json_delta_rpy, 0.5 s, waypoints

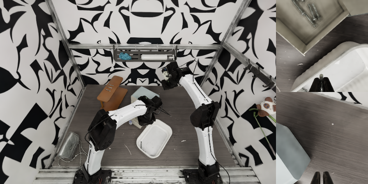R 515 -145 213, 45 14 -88, 30 -95 0, 3. L 278 3 111, 13 -5 -99, 21 -97 8, 4. Camera -120 75 820, 69 -2 -72, -1 -100 2

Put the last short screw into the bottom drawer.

{"right": {"position": {"x": 0.0, "y": 0.0, "z": 0.2}, "rotation": {"roll": 0.0, "pitch": 0.0, "yaw": 0.3}, "grip": 0.03}, "left": {"position": {"x": 74.7, "y": 29.4, "z": -39.2}, "rotation": {"roll": -5.7, "pitch": -6.0, "yaw": 31.8}, "grip": 0.00}}
